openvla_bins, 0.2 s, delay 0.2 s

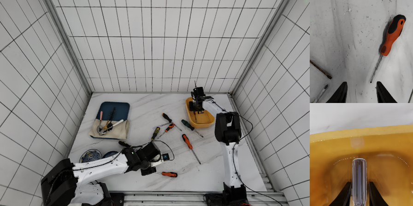R 287 37 1120, 0 20 98, 100 0 0, 28. L -15 327 801, 32 43 84, 23 83 -51, 47. Camera 891, 0 -65 -76

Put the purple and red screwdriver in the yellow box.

125 103 99 137 128 132 77 128 128 128 128 128 128 128
